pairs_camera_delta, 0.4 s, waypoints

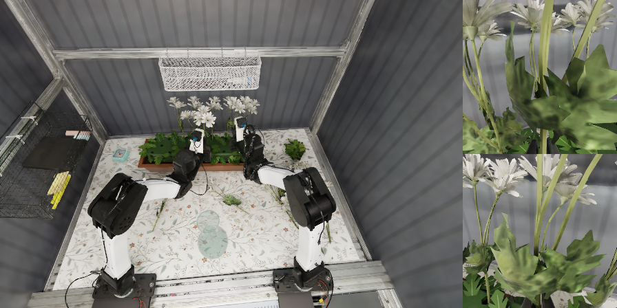R 12 -101 917, -37 -69 62, 93 -28 24, 4. L -110 -64 899, 27 -77 58, 96 25 -12, 5. Camera 880, 2 -63 -78

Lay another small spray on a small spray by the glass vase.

R: position x=+2 y=+0 z=+1 rotation rx=+0.1 ry=+0.0 rz=+0.0 grip=-1 | L: position x=+0 y=+2 z=+1 rotation rx=-0.3 ry=-0.2 rz=+0.2 grip=-3
